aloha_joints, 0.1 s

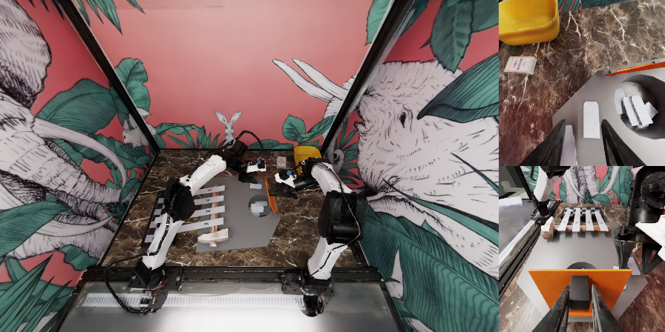R joints -3 110 88 -87 -62 -112, 317 -171 186, -10 89 -45, 99 12 0, 24. L joints -33 142 136 -56 32 52, 434 -88 121, 2 -66 -75, -100 5 -7, 46. Camera -43 -67 796, 64 1 -77, 3 -100 1
[-0.575, 2.478, 2.372, -0.976, 0.555, 0.910, 0.50, -0.045, 1.914, 1.528, -1.514, -1.084, -1.947, 0.26]

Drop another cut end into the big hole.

[-0.582, 2.532, 2.347, -0.981, 0.561, 0.889, 0.51, -0.045, 1.914, 1.528, -1.514, -1.084, -1.947, 0.11]
